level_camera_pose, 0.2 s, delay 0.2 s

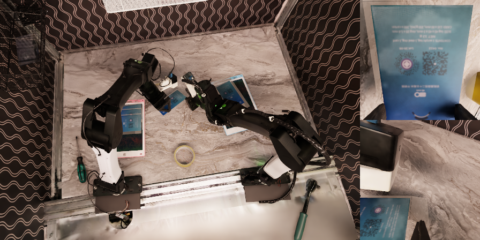R 21 811 391, -50 59 64, 78 -2 63, 0. L -84 838 337, 39 89 -22, 58 -43 -70, 75. Camera 918, -1 95 31, 100 2 0
R505703348450559564578498563000 L479710334539589478558457430075

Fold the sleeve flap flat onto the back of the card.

R507707346450559564578498563000 L479710334539589478558457430062
